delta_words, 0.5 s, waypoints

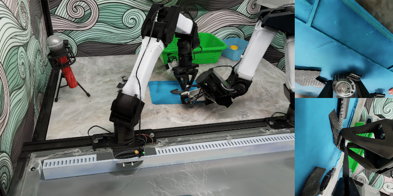R 231 511 964, -19 28 94, -31 -93 22, 8. L 179 535 1016, 12 98 -17, 78 1 63, 36. Camera 557, 1 51 86, 100 -2 0

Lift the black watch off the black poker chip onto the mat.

R left 3 up 2 away 2 tipleft 1 close 8 L right 1 down 7 away 1 tipaway 0 close 4
